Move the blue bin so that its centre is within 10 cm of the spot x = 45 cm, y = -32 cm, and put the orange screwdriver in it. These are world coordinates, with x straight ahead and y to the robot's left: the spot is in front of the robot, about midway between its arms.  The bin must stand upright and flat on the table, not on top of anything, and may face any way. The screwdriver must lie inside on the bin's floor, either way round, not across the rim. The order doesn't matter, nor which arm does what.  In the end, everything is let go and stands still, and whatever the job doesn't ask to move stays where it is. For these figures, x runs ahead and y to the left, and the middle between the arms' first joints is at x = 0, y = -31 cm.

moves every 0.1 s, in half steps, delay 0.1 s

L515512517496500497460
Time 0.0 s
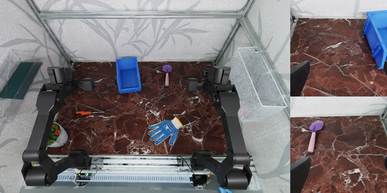C561 R570658357504564577600500494086 L416658361502564577600499498086

L530526532491500494460
L550544555485500491476
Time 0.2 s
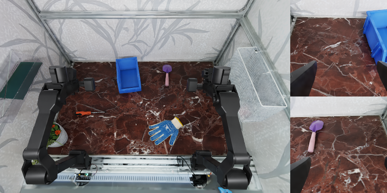C561 R570658357504564577600500494086 L419661364503566575600498498049

L564554570482500490500
L572560579480498490508
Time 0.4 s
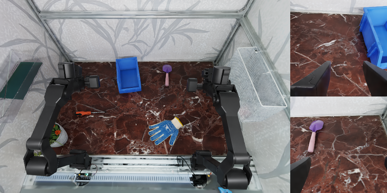C561 R570658357504564577600500494086 L425666371505570571600494499049

L572558581480496490500
L572560581479494492500
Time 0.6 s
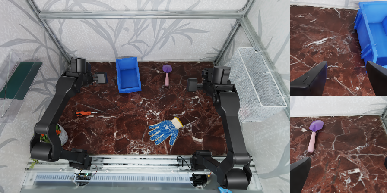C561 R570658357504564577600500494086 L432673379506575566600491501046

L572560579479492492500
L570558577481490494500
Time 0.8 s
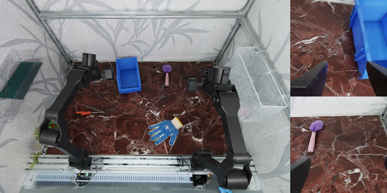C561 R570658357504564577600500494086 L439679387507580560599489504046

L568558577480490496500
L553546559484492497500
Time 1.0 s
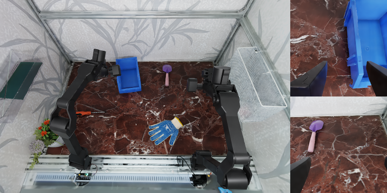C561 R570658357504564577600500494086 L444684393506583556599488507046

L541534543488494498500
L518516522494496499500
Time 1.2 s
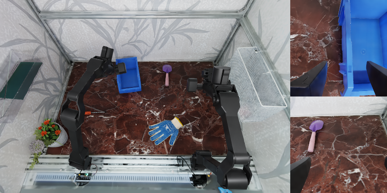C561 R570658357504564577600500494086 L450688398505586552599488511046

L506502509
hold
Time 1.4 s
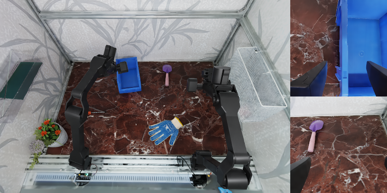C561 R570658357504564577600500494086 L451690400505586550598488512046

hold
hold
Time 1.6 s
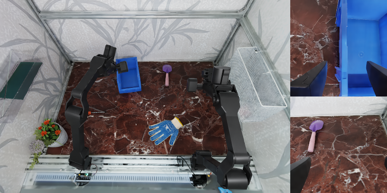C561 R570658357504564577600500494086 L451689400505586550598487512046

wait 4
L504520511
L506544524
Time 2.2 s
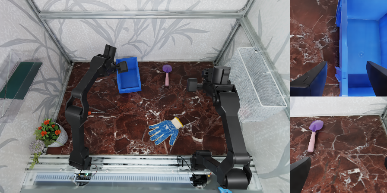C561 R570658357504564577600500494086 L451690401505586551598487512046

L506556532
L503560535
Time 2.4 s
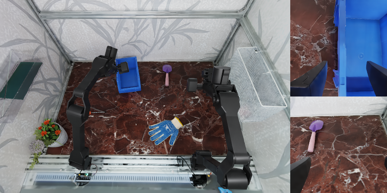C561 R570658357504564577600500494086 L452696404504586550598488513046

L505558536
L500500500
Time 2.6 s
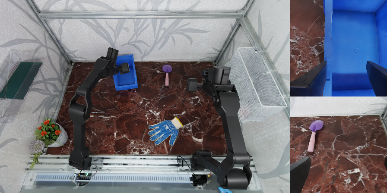C561 R570658357504564577600500494086 L452699406504586551598488513046

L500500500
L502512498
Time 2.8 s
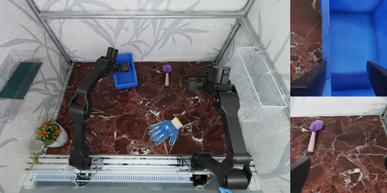C561 R570658357504564577600500494086 L451699406504586551598488513046

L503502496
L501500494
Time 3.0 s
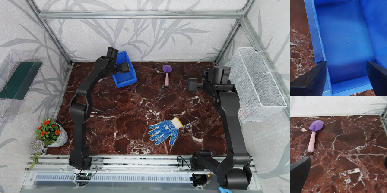C561 R570658357504564577600500494086 L452699407504585552598488513046

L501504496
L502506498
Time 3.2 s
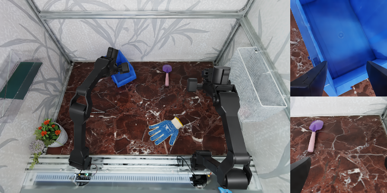C561 R570658357504564577600500494086 L452699407504586551598488513046

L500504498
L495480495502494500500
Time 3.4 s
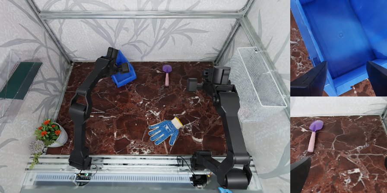C561 R570658357504564577600500494086 L452699407504586551598488513046

L489460492502488500500
L473466495502468498500
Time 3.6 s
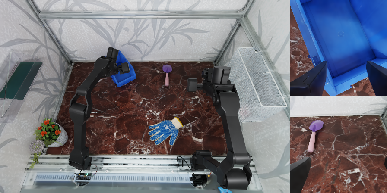C561 R570658357504564577600500494086 L452697405502586551598488516046

L458482498506450499500
L452504507506446501500
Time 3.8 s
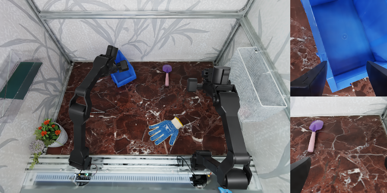C561 R570658357504564577600500494086 L448694406494585552594487531046

L453518511504450501500
L469530522504472501500
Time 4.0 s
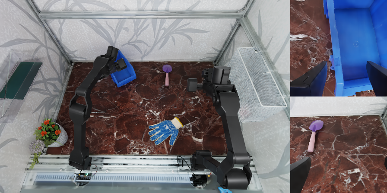C561 R570658357504564577600500494086 L444695407484584552588488547046

L482544529502490500500
L487550534
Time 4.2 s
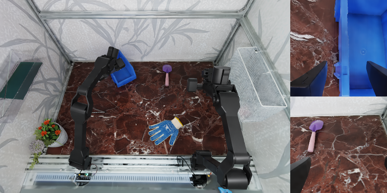C561 R570658357504564577600500494086 L441700410481583552585487551046

L487552534
L488546532
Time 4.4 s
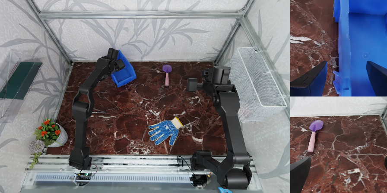C561 R570658357504564577600500494086 L441704412481584552585487551046

L490542529
L495522517500500500460
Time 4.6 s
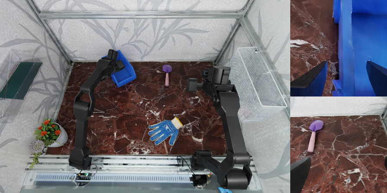C561 R570658357504564577600500494086 L439710415481584552585487551046

L499504506500500500460
L498496502500500500469
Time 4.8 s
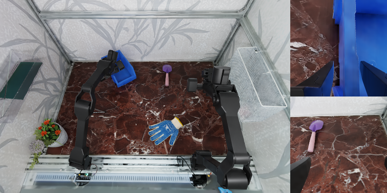C561 R570658357504564577600500494086 L439711416481584551585488551009

L500498500502500500491
hold
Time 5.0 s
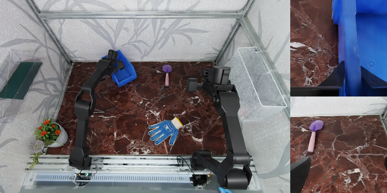C561 R570658357504564577600500494086 L439710416482584552585487551004

hold
hold
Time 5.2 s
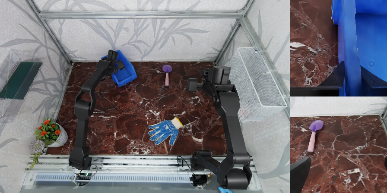C561 R570658357504564577600500494086 L439710416482583552585487551004

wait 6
L505480493500504500496
L511460484500510500496
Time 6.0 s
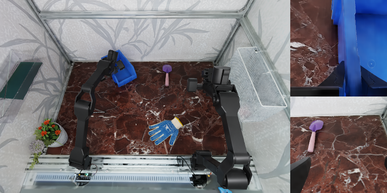C561 R570658357504564577600500494086 L439710416482584552585488550004

L530454463500524500496
L547456448500536500496
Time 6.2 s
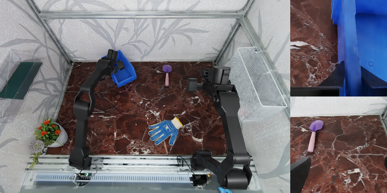C561 R570658357504564577600500494086 L441705412485584552589488545004

L568474432500546500496
L576490425502552500496
